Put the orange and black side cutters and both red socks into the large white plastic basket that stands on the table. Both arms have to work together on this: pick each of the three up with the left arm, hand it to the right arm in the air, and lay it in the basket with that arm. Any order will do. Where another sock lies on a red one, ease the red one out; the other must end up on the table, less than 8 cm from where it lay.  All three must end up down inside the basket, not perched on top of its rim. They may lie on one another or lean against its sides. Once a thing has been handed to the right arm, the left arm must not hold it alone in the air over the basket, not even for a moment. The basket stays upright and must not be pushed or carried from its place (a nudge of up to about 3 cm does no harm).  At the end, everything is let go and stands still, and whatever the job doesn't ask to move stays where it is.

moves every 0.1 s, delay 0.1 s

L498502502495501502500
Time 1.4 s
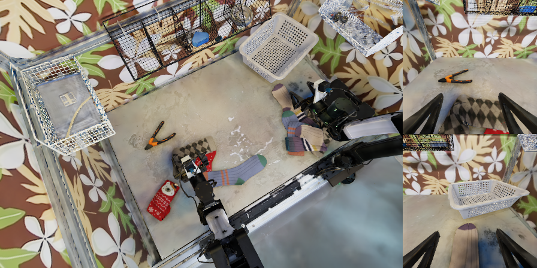C573 R604685357453516587588499548095 L476684282452517586587497549095

L496504504491502503500
L492507509480504508500
L487506515472507513500
L485511518463511515500
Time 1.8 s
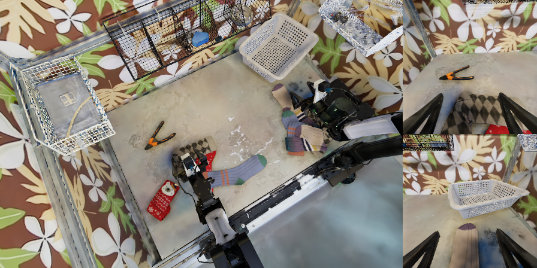C573 R604685357453516587588499548095 L474685284452526584588509547095

L486521515456514515500
L488530512452517513500
L489535509450520512500
L490538508449523510500
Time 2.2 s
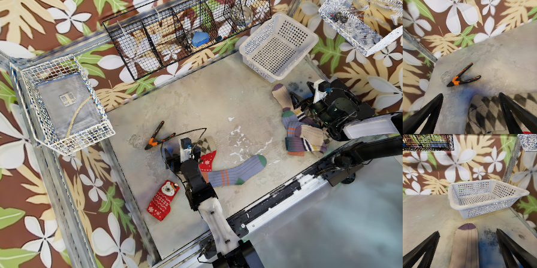C573 R604685357453516587588499548095 L468687292456550575589538527095

L491536506450525508500
L491532505452528506500
L491529503454530504500
L492527502456532501500
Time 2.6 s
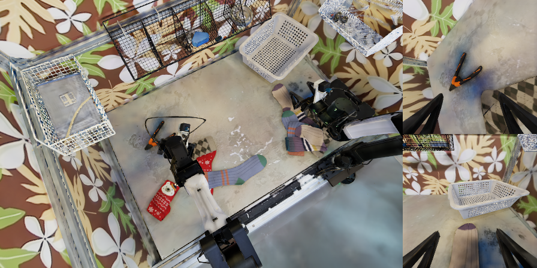C573 R604685357453516587588499548095 L462694298466576555586549486095

L493525501457534498500
L494523501458536494500
L494521500459537491500
L496520497461537487500
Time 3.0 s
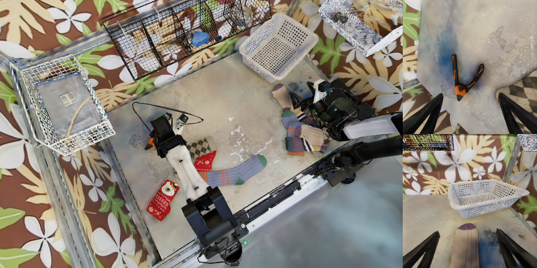C573 R604685357453516587588499548095 L454699306478592532574537444095

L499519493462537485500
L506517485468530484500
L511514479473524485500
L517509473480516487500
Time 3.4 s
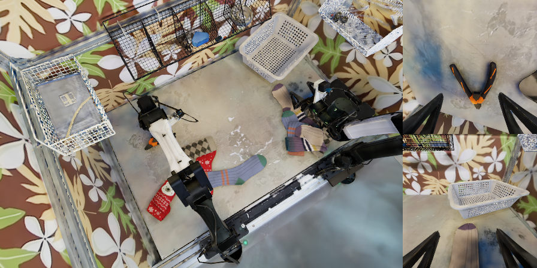C573 R604685357453516587588499548095 L449704312491599511555514418095

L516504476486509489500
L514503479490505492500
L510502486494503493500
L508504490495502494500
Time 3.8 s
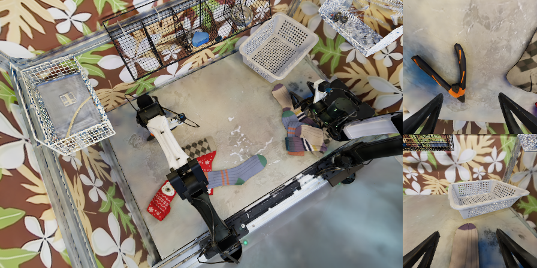C573 R604685357453516587588499548095 L451704308496600502549504413095

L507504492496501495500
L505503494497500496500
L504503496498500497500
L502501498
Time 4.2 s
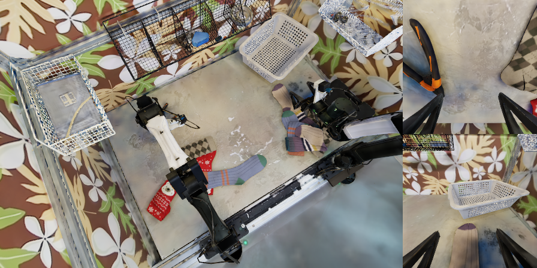C573 R604685357453516587588499548095 L453704306500600499549499413095

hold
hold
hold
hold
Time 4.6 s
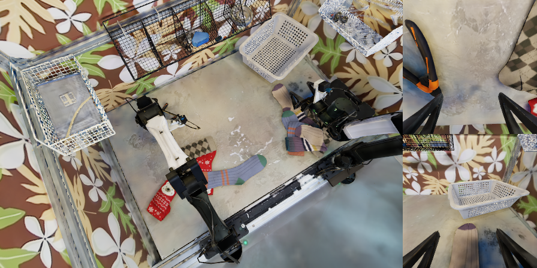C573 R604685357453516587588499548095 L453704306501600499549499413095

L501499507502500502500
L502498513503500503500
L504496527507500505500
L505495539511500507500
L509498548513500508500
L510501552514500508500
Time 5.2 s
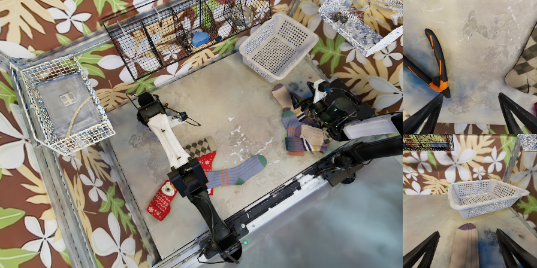C573 R604685357453516587588499548095 L454703313497600506547507412095

L506502544513499507500
L502502535511498506500
L498500522508497505500
L497500515505497504500
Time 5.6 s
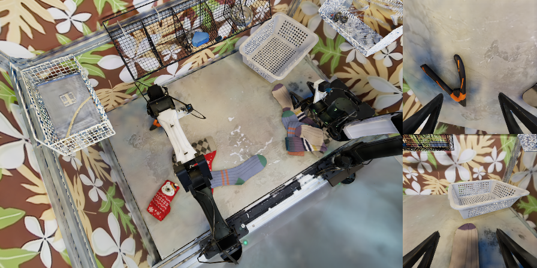C573 R604685357453516587588499548095 L457704323492598516546517413095

L497501509503497503500
L498502507502498502500
L498501507502498503500
L498500507502498503500
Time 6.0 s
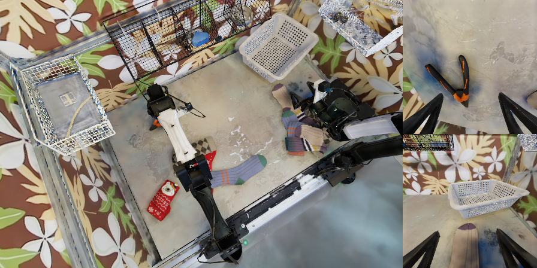C573 R604685357453516587588499548095 L456704324492598517547518413095

L498500506502499502500
L499500504
hold
hold
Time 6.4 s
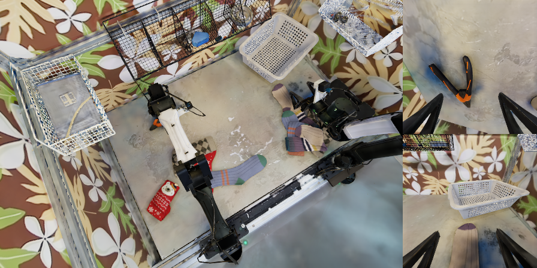C573 R604685357453516587588499548095 L456704326490598518547521414095

hold
hold
hold
L500504502500500500460
L500508503500499500460
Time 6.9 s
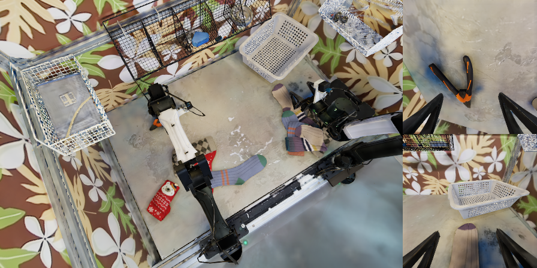C573 R604685357453516587588499548095 L456704326490598518547521414077

L501518506500499500468
L501524507500498500488
L501525506500499500494
L501525503
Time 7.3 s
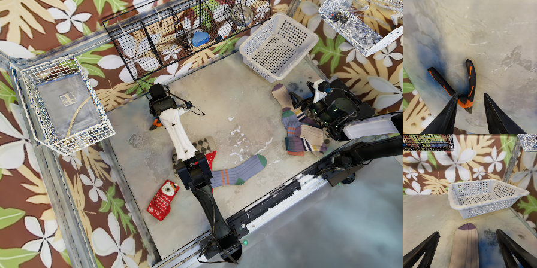C573 R604685357453516587588499548095 L456709328489598519548522415045

L500523500
L500521499
L500518498
L500516498
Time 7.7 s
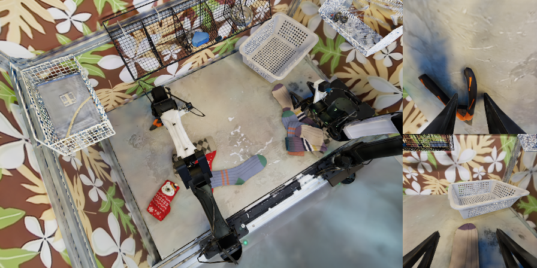C573 R604685357453516587588499548095 L456713329489597519548522415045

L501516497
L501517497
L501517496497499499460
L502517496497499499460
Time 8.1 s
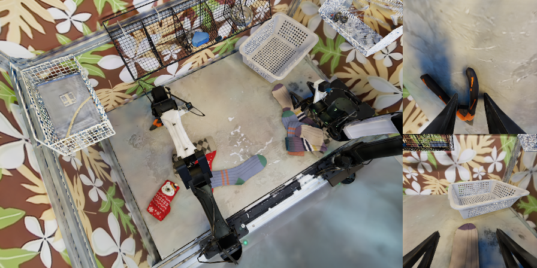C573 R604685357453516587588499548095 L455713330488597521548524415025

L502515495497500499476
L502514494497500498486
L502513495497500498486
L502513495497500498486
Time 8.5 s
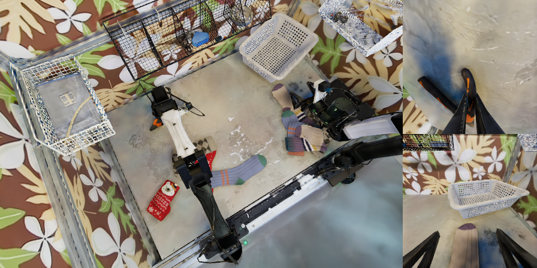C573 R604685357453516587588499548095 L455714330488597520548524416015

L502513495497500498490
L502513495497500498490
L502513495497500498490
L502513495497500498490
L502513494497500498490
L502513495497500498490
L502513495497500498490
L502513495497500498490
R496498497498498503500 L503506494497500498490
R491496494497496507500 L504499494497500498490
R482491488492491515500 L508482493498500498490
R473485482489486522500 L512465492499501498490
R465481477485482528500 L524450491508505498490
R460480474482479531500 L535435490516509498490
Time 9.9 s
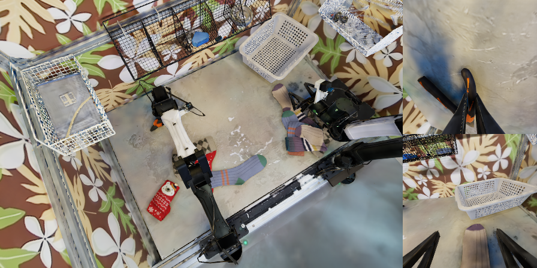C573 R598682354443513581582517555095 L457713328489598519548521415015

R457480472478477531500 L550423490530516498490
R456476472476476531500 L554412505544521499490
R455473472475475530500 L553409518556526501490
R456473471473474529500 L551408527560528503490
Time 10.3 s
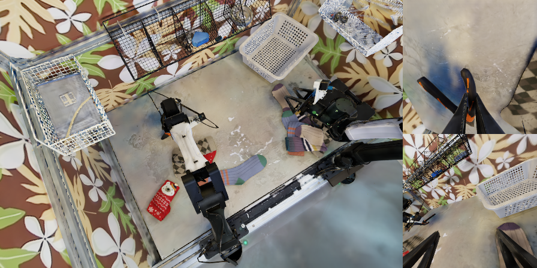C573 R586677346423508564558551563095 L476703315502593536540532414015

R456475470471474526500 L553414527561530504490
R457477470469473523500 L558417524560532505490
R457477469468472520500 L562419519560534506490
R458479469467472518500 L565418516561535507490
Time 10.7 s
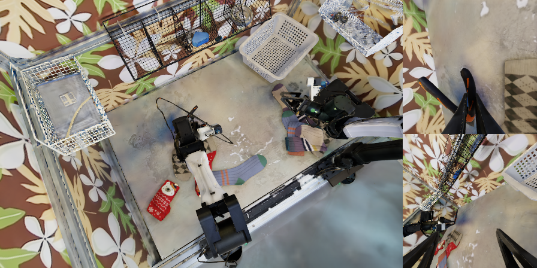C573 R573669338409501541527578557095 L494694313518571568522565427015

R458479468466471514500 L566415513562535508490
R459480468466471512500 L567412509563535509490
R460477469466470509500 L568410504563536511490
R460479468465470507500 L568408499564536512490
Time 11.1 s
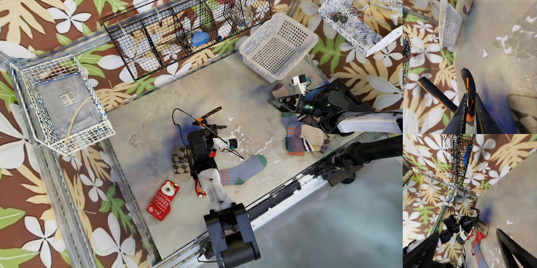C573 R560663329401497515502594533095 L514687313541540582505589455015

R463480469467471504500 L567411494563534513490
R465482469468472501500 L565420489560533513490
R474485475474477500500 L552434486551526512490
R480488480479481499500 L538441485543520510490
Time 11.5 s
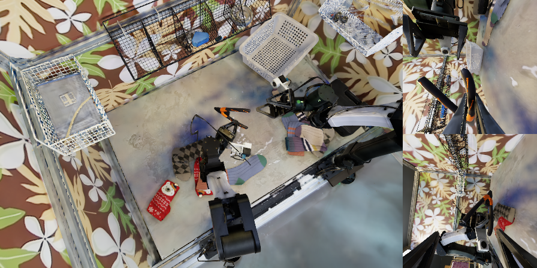C573 R549657321401492489492600503095 L534675313565508576492600497015

R489494488486488498500 L521450488533511508490
R494496493492493499500 L510458490526506506490
R497496496496496500500 L505466493520503505490
R497496497498498500500 L503472495516502504490
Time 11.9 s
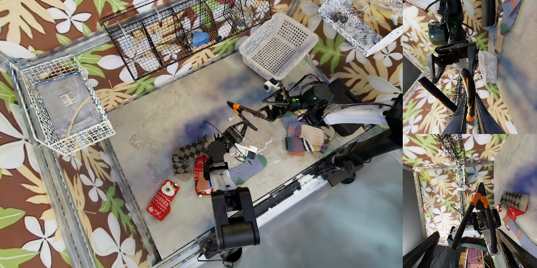C573 R547657319402492482494599491095 L538668311571497570489598515015

R497496498 L502475495514501503490
R496496498 L502476496513501503490
R497496499 L501478496511501503490
R498498500 L501482497508500502490
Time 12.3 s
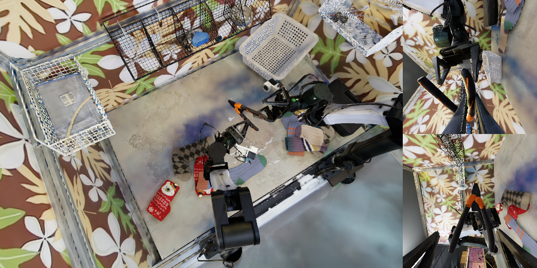C573 R546656318402491481493599490095 L539666310572494569487597522015

L500485498506500501490
L500487499505500501490
L500492499
L499497501
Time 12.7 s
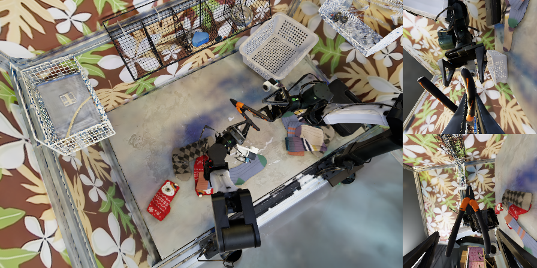C573 R546655318402492481493599490095 L539662309573491568486595527015

hold
hold
hold
hold
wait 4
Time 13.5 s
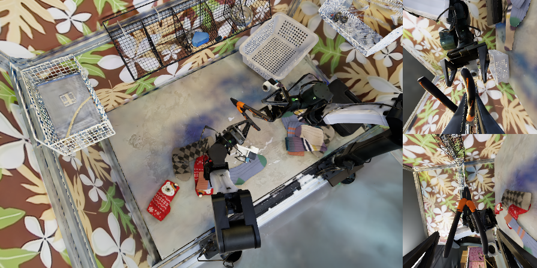C573 R546656318402492481494599490095 L539662310573491567486595528015

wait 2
R496499501
R492499502
R484498504
R478499503
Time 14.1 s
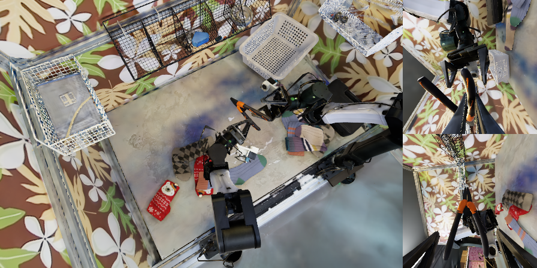C573 R544655319402491480493599490095 L539662310573491567486595528015

R473499501
R471499500
R471499499
R472500499500503500500
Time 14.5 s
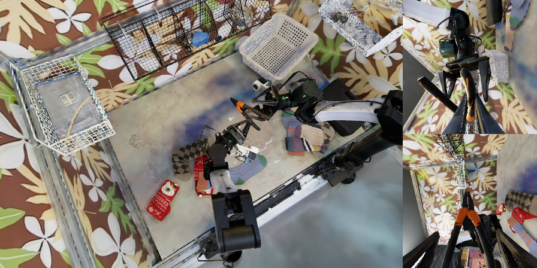C573 R535654318403491477494599489095 L539662310573491568486595528015

R478501501500503499500
R484502502500504499500
R492502504501504499460
R496501504501504500460
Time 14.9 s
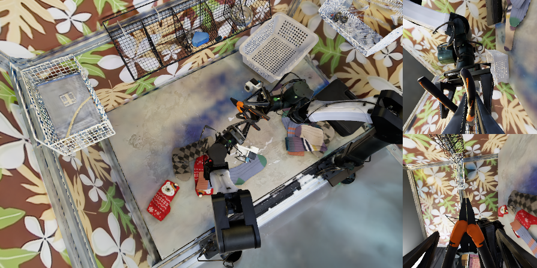C573 R529654317403492477494599489076 L539662310573491568486595528015

R498502504501503500460
R498501504501503500460
R498501504501503500460
R498501504501503500460
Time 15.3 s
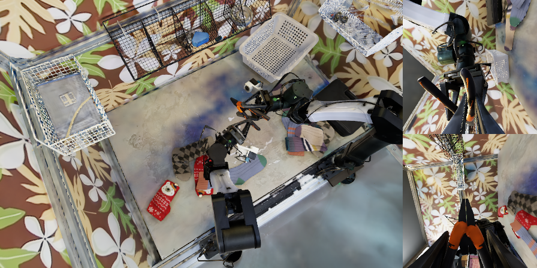C573 R529654317403492477494599489064 L539662310573491568486595528015

R498501504501503500490
R498501504
R499501503
R499501503
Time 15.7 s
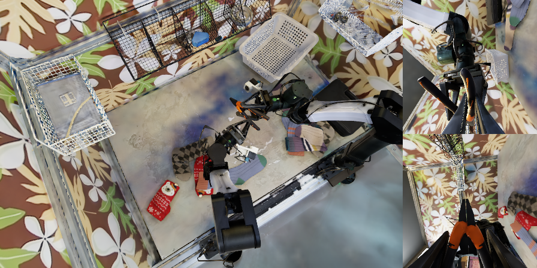C573 R528654317403492479494599489064 L539662310573491568486595527015

R500500502
hold
L502499499
L502499499
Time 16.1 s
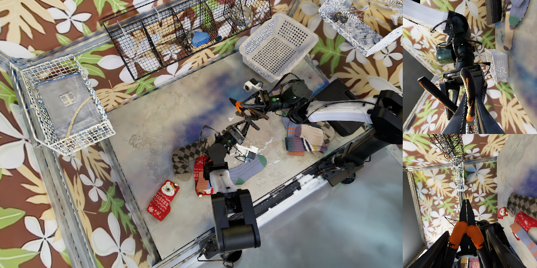C573 R528654318402492480494599490063 L539662310573491568486595527015

L502499499
L502499499
L501499499
L501499499
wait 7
L501499499500500500520
L501499499500500500520
L501499499500500499517
R501498497 L498501500
R501497497 L497502501
